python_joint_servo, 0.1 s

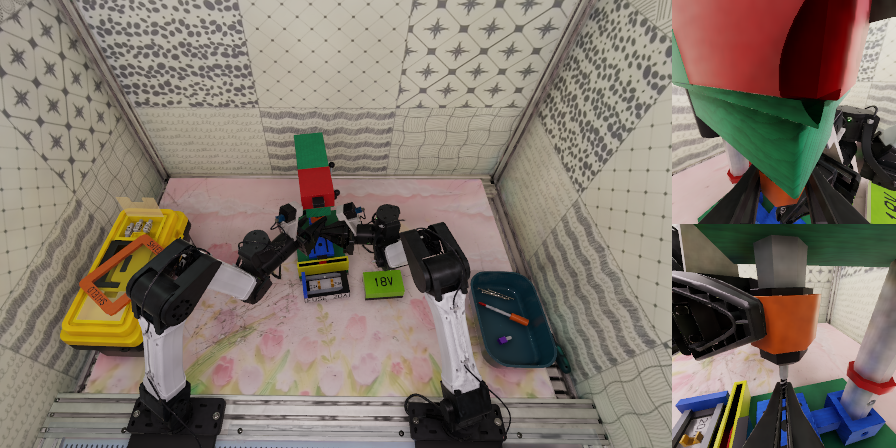R joints 18 138 74 65 -71 2, 434 3 110, 3 100 1, 100 -3 -2, 5. L joints -31 116 48 75 12 0, 431 14 184, 74 -67 11, -67 -74 0, 41. Camera -120 -50 883, 60 2 -80, 2 -100 0
right.servo_j([0.307, 2.412, 1.295, 1.143, -1.234, 0.032])
right.gripper.move(0.005)
left.servo_j([-0.533, 2.031, 0.833, 1.301, 0.213, -0.007])
left.gripper.move(0.041)

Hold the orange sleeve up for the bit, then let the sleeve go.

right.servo_j([0.304, 2.365, 1.285, 1.131, -1.229, 0.029])
right.gripper.move(0.000)
left.servo_j([-0.542, 2.046, 0.832, 1.348, 0.197, -0.009])
left.gripper.move(0.000)
